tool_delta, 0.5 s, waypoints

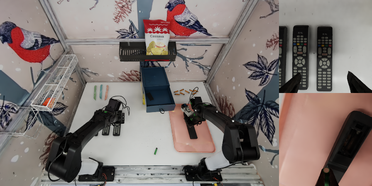R 332 823 412, -5 98 18, 92 -2 38, 9. L -166 774 423, -1 89 45, 100 1 0, 79. Camera 880, -1 77 64, 100 1 0

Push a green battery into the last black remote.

R560539497496508528491 L500500500500500500501
